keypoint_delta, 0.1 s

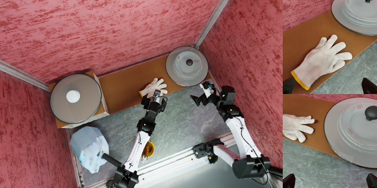R 346 868 248, -51 62 60, 77 1 64, 97. L 77 876 212, 22 57 80, 96 4 -29, 97. Camera 1064, -1 97 26, 100 1 0

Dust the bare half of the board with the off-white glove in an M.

R500500500496500497503500503 L501488497506492503497500501
